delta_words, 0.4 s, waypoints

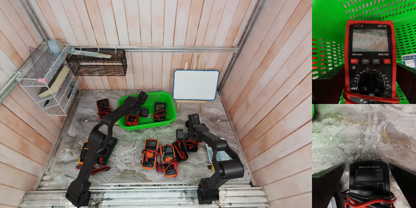R 214 885 455, 0 91 41, 100 0 -1, 85. L -159 858 605, -24 89 39, 97 24 4, 71. Camera 907, 0 78 63, 100 0 0

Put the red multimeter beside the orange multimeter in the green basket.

R down 6 near 1 tipaway 0 open 1 L down 5 tipnear 1 ccw 1 close 40
